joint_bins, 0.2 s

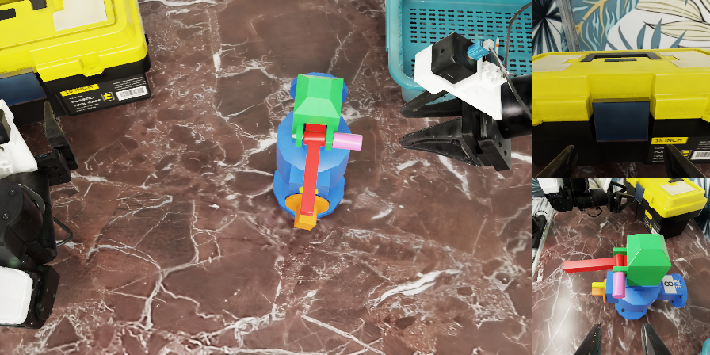R joints 3 93 89 -69 -56 -71, 327 -147 264, 11 84 -54, 99 -13 0, 35. L joints -5 104 22 80 -19 1, 413 323 135, 97 25 -5, 25 -97 -2, 75. Camera 7 -2 857, 41 1 -91, 0 -100 -1

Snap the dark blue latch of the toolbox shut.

128 128 128 128 128 128 99 126 122 124 125 126 128 208
